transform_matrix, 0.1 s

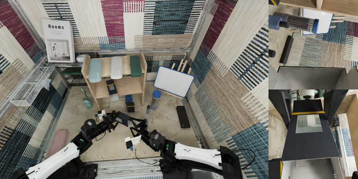R 194 -32 240, 72 69 -8, 18 -7 98, 92. L 249 55 235, 59 -79 -15, 21 -3 98, 61. Camera -83 -31 900, 64 -4 -77, -6 -100 0
right matrix: -0.669 0.176 0.722 0.194 0.723 -0.069 0.687 -0.032 0.170 0.982 -0.081 0.240; gripper: 0.092
left matrix: 0.777 0.209 0.594 0.249 0.612 -0.031 -0.790 0.055 -0.146 0.977 -0.152 0.235; gripper: 0.061

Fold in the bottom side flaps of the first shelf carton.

right matrix: -0.634 0.172 0.754 0.194 0.755 -0.073 0.652 -0.029 0.167 0.982 -0.083 0.245
left gripper: 0.058
